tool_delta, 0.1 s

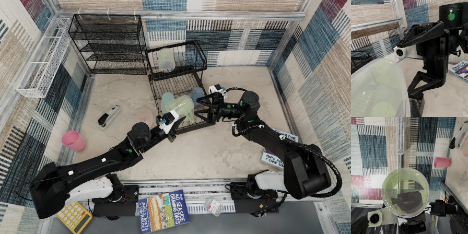R 81 638 424, -99 -3 10, -3 100 3, 91. L 15 641 379, 80 -1 61, 60 18 -78, 6. Camera 920, -1 86 51, 100 2 0

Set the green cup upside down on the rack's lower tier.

R509496537500501498501 L500500500500500500494
